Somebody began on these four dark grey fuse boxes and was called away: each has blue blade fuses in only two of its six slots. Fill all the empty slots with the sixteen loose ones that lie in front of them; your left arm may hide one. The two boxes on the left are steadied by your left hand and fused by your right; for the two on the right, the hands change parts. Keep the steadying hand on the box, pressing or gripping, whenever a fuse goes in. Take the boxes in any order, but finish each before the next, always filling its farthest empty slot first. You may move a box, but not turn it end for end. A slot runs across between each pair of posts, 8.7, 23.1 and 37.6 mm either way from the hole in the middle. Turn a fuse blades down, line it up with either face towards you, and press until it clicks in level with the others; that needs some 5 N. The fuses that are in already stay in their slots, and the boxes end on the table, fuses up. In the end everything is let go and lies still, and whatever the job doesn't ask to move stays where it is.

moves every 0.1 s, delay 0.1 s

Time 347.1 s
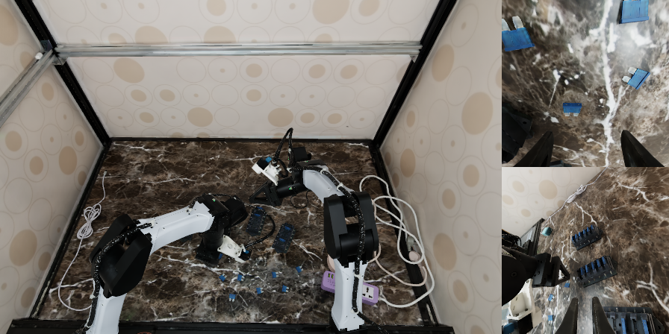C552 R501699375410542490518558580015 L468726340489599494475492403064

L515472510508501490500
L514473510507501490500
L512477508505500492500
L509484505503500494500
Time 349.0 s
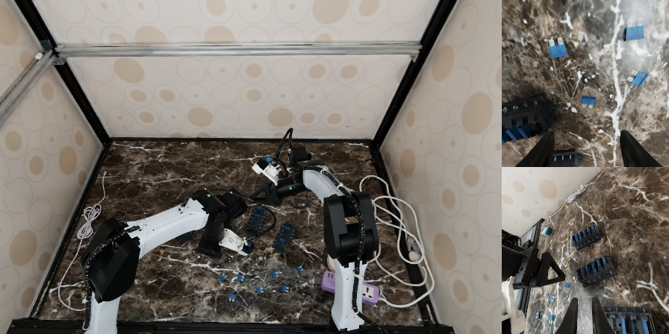C552 R501699375410542490518558579015 L472719343498600501474501404061

L498520501502508498489
L500522503503507498489
L501524504503506497489
L502520505503504497489
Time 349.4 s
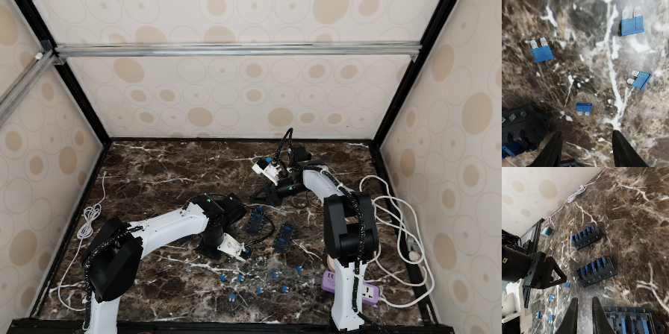C552 R501699375410542490518558579015 L471724342498600501467500405045

L502518504502503498491
L502514504502501499495
L501511503
L499511501
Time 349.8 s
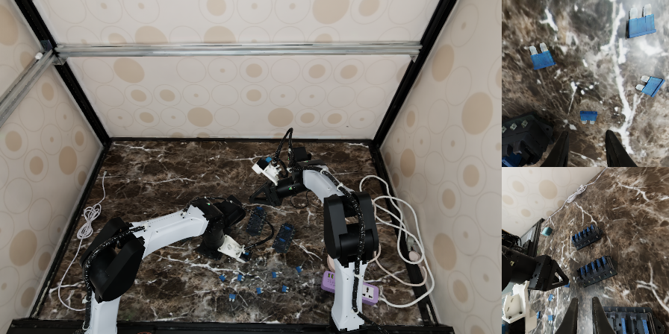C552 R501699375410542490518558579015 L472726343501600504465504406034

L498511500
L497512499
L497511499
L497510499
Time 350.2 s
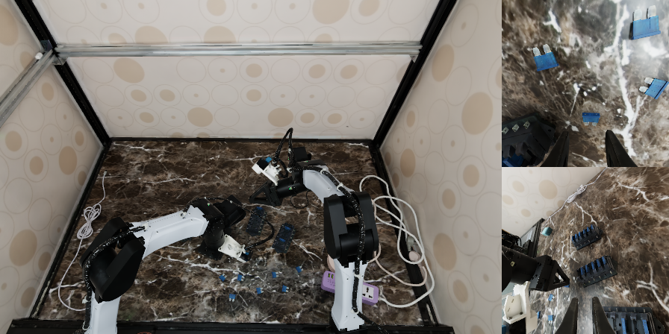C552 R501699375410542490518558579015 L472727343501600504465504406034

L498507500
L499504501
L499502501
hold
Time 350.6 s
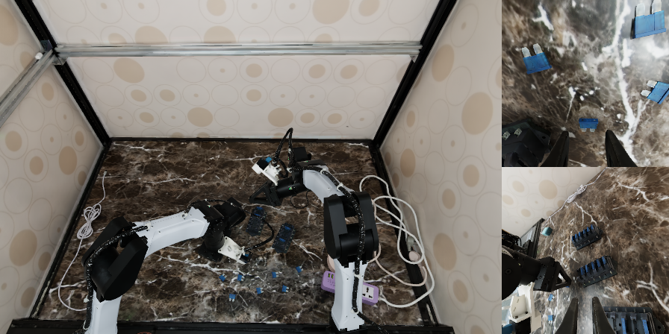C552 R501699375410542490518558579015 L472729343501600503465504406034

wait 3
L498500501
L497500502499499500500
L497500502
L497500502
hold
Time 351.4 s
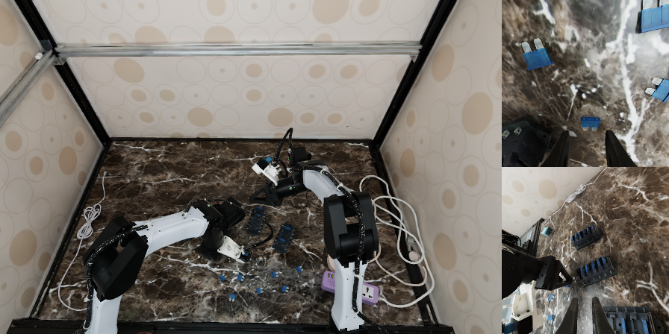C552 R501699375410542490518558579015 L471729344500600504465504406034

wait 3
L500501498
L499504497498500501500
L498507496
L497509495497500502500
L497508495497500502500
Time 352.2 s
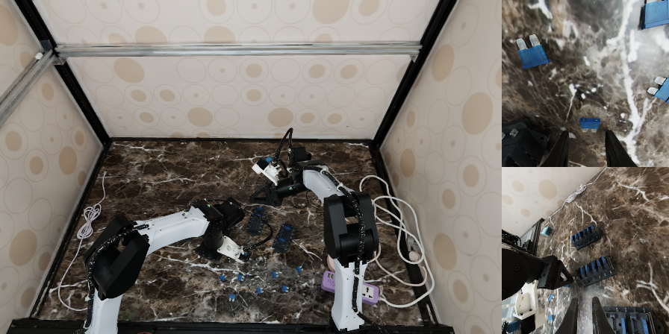C552 R501699375410542490518558579015 L471730344499600503466502406034

L498507496
L498505496
L499503497
L498503497
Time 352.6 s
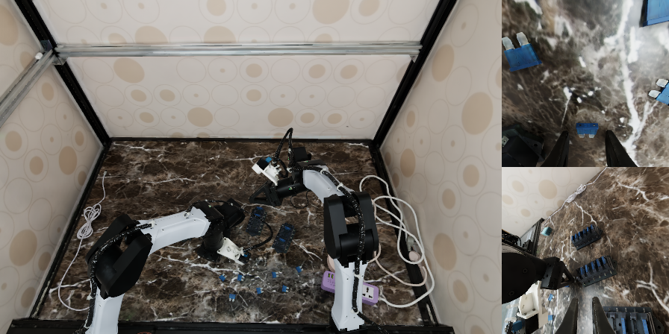C552 R501699375410542490518558579015 L470731343498600502465501406034

L498503497
L499503497
L499503497
L499503497
L499503497
L499503497
L499503497
L499503497
L499503497
L499503497
L499503497499500500494
L499503497499500500494
L498503496498500501489
L498503495498500501489
L498503495498500501489
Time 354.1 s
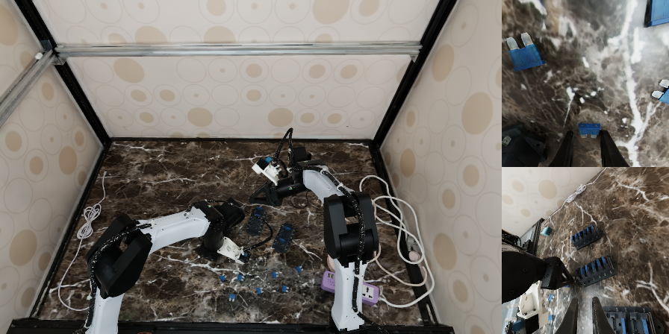C552 R501699375410542490518558579015 L470732344499600502466502406023

L497503495498500501489
L497503496498500501491
L497503496498500502493
L497503496498500502495
